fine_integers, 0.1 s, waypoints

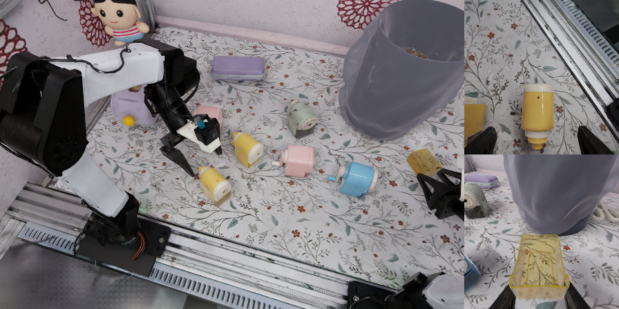R 295 -344 83, 80 52 -32, 54 -84 0, 47. L 170 161 129, -35 -57 -74, -86 51 2, 75. Camera -134 -5 695, 50 16 -85, 28 -96 -2
29519,-34428,8299,-22173,-6540,-15945,4661,17016,16082,12859,12210,-21321,4519,7464

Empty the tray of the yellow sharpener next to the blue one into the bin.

29435,-34461,3100,-22242,-6407,-15837,3264,15985,14493,7274,12223,-21416,4539,7594
